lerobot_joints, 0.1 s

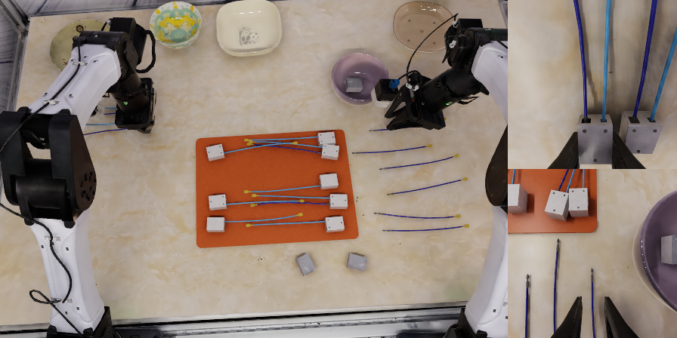R joints -2 134 107 -70 -34 -98, 434 -231 41, -5 56 -83, 100 7 -1, 23. L joints -3 134 107 -65 0 -97, 443 274 18, -1 -1 -100, 100 4 -1, 24. Camera 6 12 853, 37 4 -93, 1 -100 -4
{"right_j1.pos": -2.4, "right_j2.pos": 134.3, "right_j3.pos": 107.3, "right_j4.pos": -69.8, "right_j5.pos": -33.9, "right_j6.pos": -98.2, "right_grip.pos": 25, "left_j1.pos": -3.4, "left_j2.pos": 133.9, "left_j3.pos": 107.2, "left_j4.pos": -65.5, "left_j5.pos": -0.1, "left_j6.pos": -96.6, "left_grip.pos": 26}

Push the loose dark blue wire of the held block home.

{"right_j1.pos": -2.2, "right_j2.pos": 134.4, "right_j3.pos": 106.6, "right_j4.pos": -68.9, "right_j5.pos": -34.1, "right_j6.pos": -97.8, "right_grip.pos": 26, "left_j1.pos": -3.5, "left_j2.pos": 133.9, "left_j3.pos": 107.1, "left_j4.pos": -65.4, "left_j5.pos": -0.2, "left_j6.pos": -96.5, "left_grip.pos": 39}
